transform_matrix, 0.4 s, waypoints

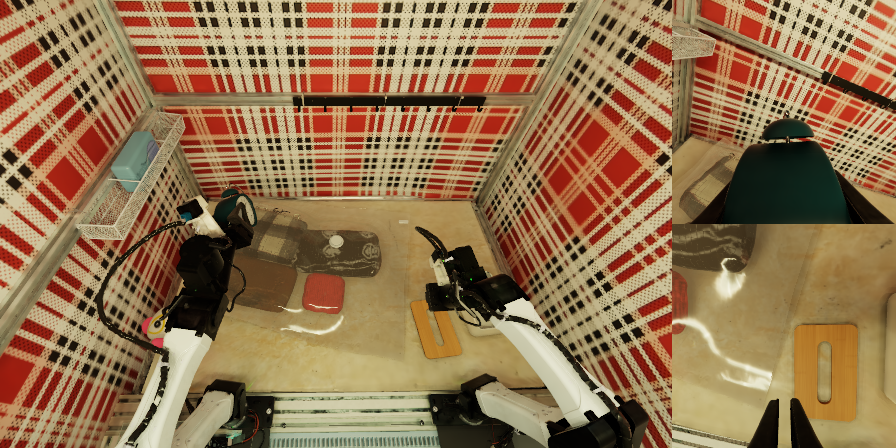R 234 -214 176, 37 17 -91, 11 -98 -14, 8. L 344 286 400, 100 3 -1, 3 -92 40, 58. Camera -107 53 912, 63 -2 -78, -1 -100 1
right matrix: 0.921 0.109 0.374 0.234 0.047 -0.984 0.170 -0.214 0.386 -0.139 -0.912 0.176; gripper: 0.008
left matrix: -0.003 0.033 0.999 0.344 0.397 -0.917 0.032 0.286 0.918 0.397 -0.010 0.400; gripper: 0.058

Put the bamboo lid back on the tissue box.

right matrix: 0.922 0.109 0.371 0.216 0.092 -0.994 0.063 -0.254 0.376 -0.024 -0.926 0.136; gripper: 0.000
left matrix: 0.021 -0.009 1.000 0.335 0.257 -0.966 -0.014 0.327 0.966 0.257 -0.018 0.439; gripper: 0.047
